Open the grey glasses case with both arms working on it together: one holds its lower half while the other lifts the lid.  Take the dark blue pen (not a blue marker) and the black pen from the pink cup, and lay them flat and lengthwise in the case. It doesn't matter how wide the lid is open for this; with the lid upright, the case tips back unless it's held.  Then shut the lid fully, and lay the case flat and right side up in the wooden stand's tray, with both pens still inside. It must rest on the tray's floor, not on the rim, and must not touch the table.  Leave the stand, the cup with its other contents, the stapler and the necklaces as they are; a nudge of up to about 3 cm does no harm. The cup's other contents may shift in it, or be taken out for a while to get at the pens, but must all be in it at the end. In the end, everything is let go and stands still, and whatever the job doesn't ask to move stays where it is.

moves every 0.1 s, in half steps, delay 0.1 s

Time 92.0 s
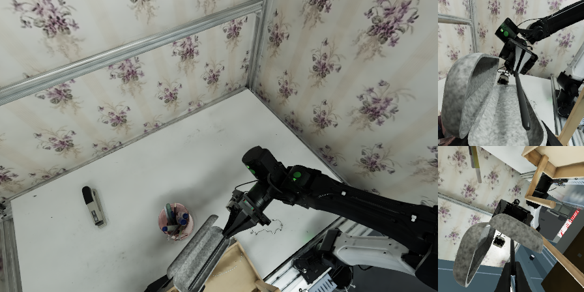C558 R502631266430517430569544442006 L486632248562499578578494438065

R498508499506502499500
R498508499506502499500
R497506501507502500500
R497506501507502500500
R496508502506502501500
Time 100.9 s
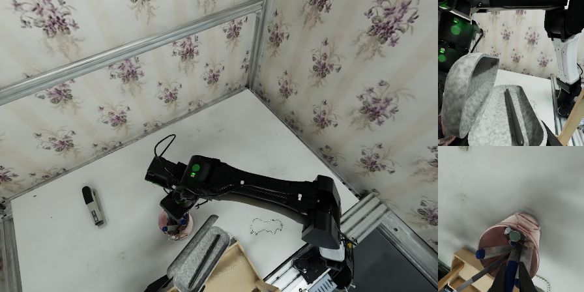C558 R465655288463592490556531577014 L486632248562499578578494438065

R494524501
R496528500
R498530499
R498530499
R498530499
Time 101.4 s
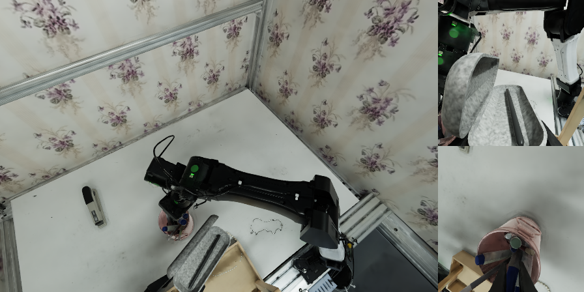C558 R464656289462592491556531577014 L486632248562499578578494438065

R497530498
R498530496
R498530496
R498530496
R498530496
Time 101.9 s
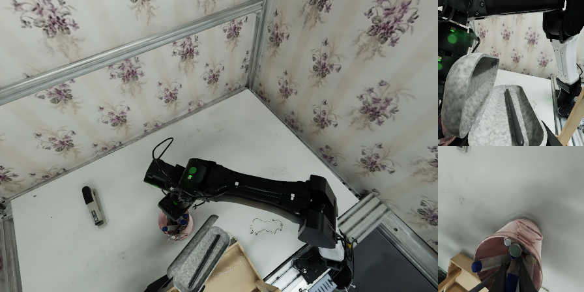C558 R463659289462592491555531577014 L486632248562499578578494438065

R498530496
R499530494
R499528494
R500526496
R502524497
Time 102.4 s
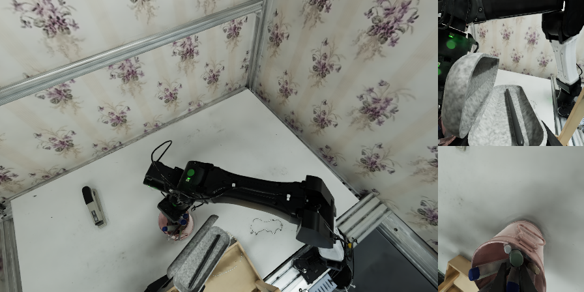C558 R462661288462592491555531578014 L486632248562499578578494438065

R504522498
R504520498
R504518498
R504518498
R504518498
R504518498
R504518498
R504516498
R504518498
R504518498
R504516498
R504518498
R504518498
R504518498
R504516498
R504516498
R504516498
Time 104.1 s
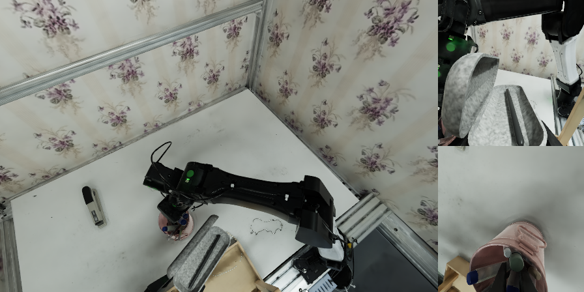C558 R461662288462592491555531578014 L486632248562499578578494438065

R504514498
R504512498
R504512498
R504512498
R506512499
R506512499
R504510498
R503508499
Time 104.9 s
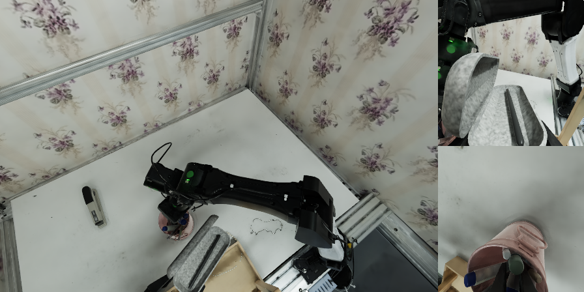C558 R462663288462592490555531578014 L486632248562499578578494438065

R504508498
R503508499
R504508498
R504508498
R503508499
R504506498
R503506499
R503508499
R503506499
R503506499
R503506499
R503506499
R503506499
R503506499
R503506499
R503506499
R504506498
R503504499
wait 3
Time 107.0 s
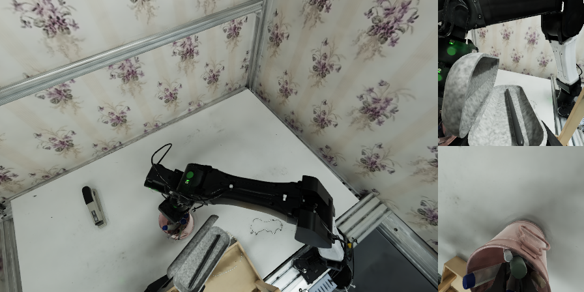C558 R462664288462592490555531578014 L486632248562499578578494438065

R502500501500498500495
R500500500500498500495
R501498498502498501494
R501498498502498501495
R501498498502498501495
R502498501500500500495
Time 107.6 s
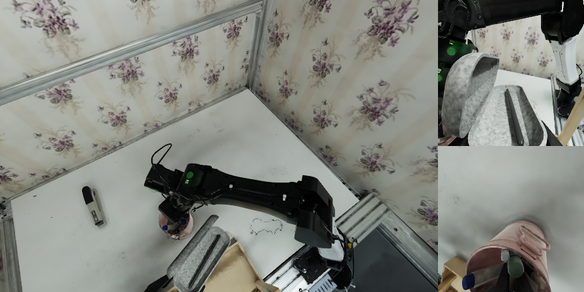C558 R462664288463592490555531578009 L486632248562499578578494438065

R502498501500500500505
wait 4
R502492504
R503486507
R504478509
R503472514
R501464517
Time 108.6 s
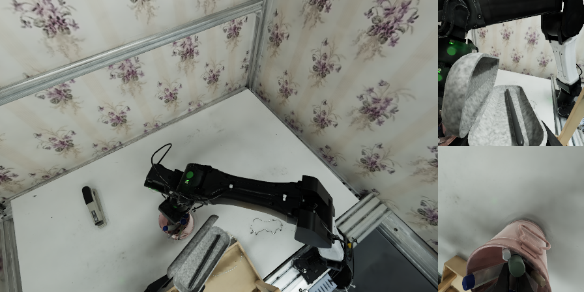C558 R462664288463592489555531578009 L486632248562499578578494438065

R500458519501498503500
R498460518
R499462513
R498470511
R499478506
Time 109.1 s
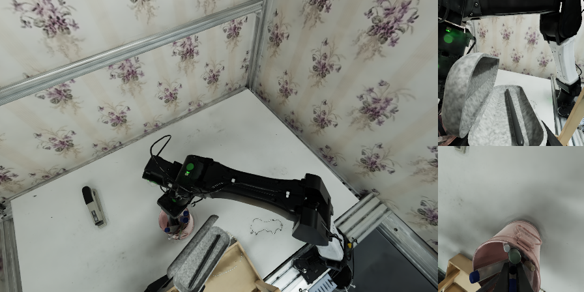C558 R462659290463592490555530578009 L486632248562499578578494438065

R500482504
R500484504
R498484503
R497484505
R497484505
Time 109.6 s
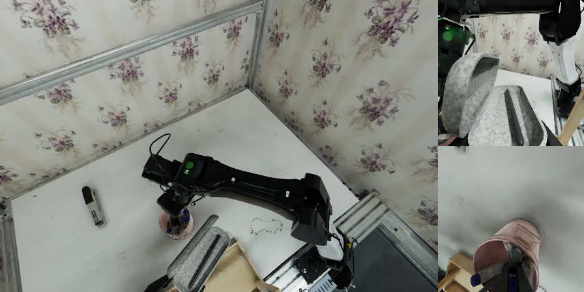C558 R462658290464593490555530578009 L486632248562499578578494438065

R497484505
R497484505
R497484505
R497484505
R497484505
R495486504
R496490502
R497494501
R498496499
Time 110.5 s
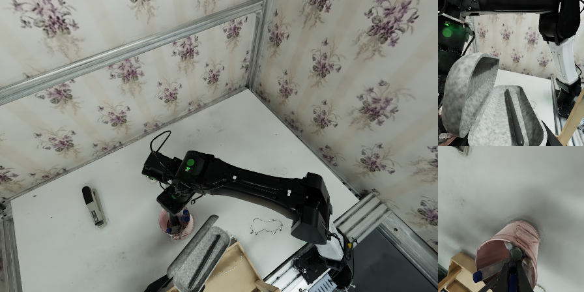C558 R462656291463592490554531578009 L486632248562499578578494438065

hold
hold
hold
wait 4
R497498501
R496496502
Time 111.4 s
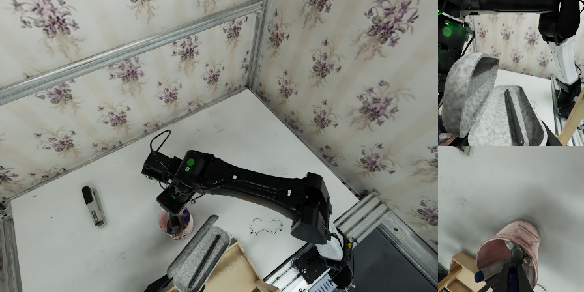C558 R462656291462592489554531578009 L486632248562499578578494438065

R497486505501500503500
R499480509
R499472513502500504500
R497466517
R498464518502500504500
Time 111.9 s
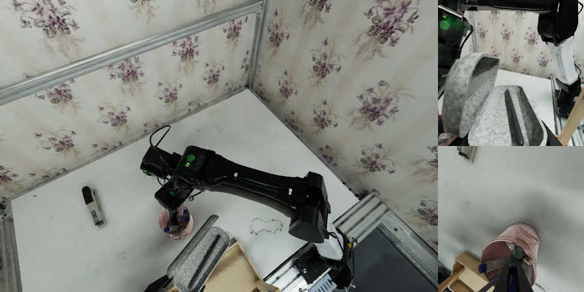C558 R461652293460591490553532578009 L486632248562499578578494438065

R501462517501500503500
R507456519501500506500
R509446524500500507500
R512440526502500508500
R513436525501498510500
